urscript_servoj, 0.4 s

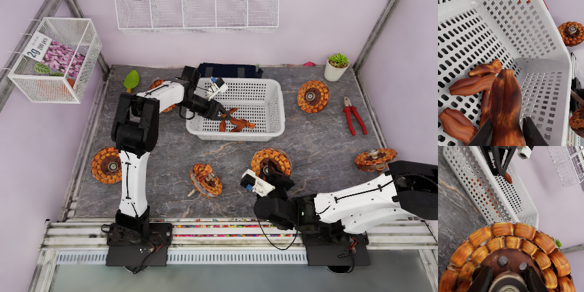R joints 87 71 17 10 73 -14, 174 -97 127, 97 16 -21, 26 -53 81, 31. L joints -18 124 92 -38 55 13, 399 30 96, -7 -84 -54, -62 -39 68, 25. Camera -189 42 872, 51 1 -86, 0 -100 -2
servoj([1.5182, 1.2383, 0.3045, 0.1766, 1.2676, -0.2361]) # right
rq_move(167) # right
servoj([-0.3133, 2.1688, 1.5979, -0.6638, 0.9552, 0.2223]) # left
rq_move(182) # left

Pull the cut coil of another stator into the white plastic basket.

servoj([1.5174, 1.3858, 0.2171, 0.3589, 1.1822, -0.1296]) # right
rq_move(255) # right
servoj([-0.3235, 2.1855, 1.5778, -0.6274, 0.9144, 0.1893]) # left
rq_move(89) # left
